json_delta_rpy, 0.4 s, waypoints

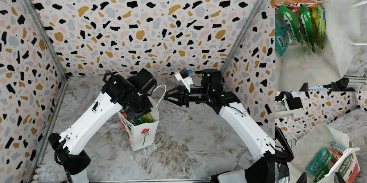R 313 -77 330, 16 95 -25, 88 -26 -41, 36. L 243 28 304, 24 -29 -93, 34 -87 36, 28. Camera -115 58 883, 63 -1 -77, -2 -100 0

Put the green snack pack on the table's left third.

{"right": {"position": {"x": 12.6, "y": 8.8, "z": -5.2}, "rotation": {"roll": -0.4, "pitch": -1.2, "yaw": -2.5}, "grip": 0.38}, "left": {"position": {"x": 15.7, "y": 0.9, "z": -69.8}, "rotation": {"roll": 7.9, "pitch": 10.5, "yaw": 1.7}}}
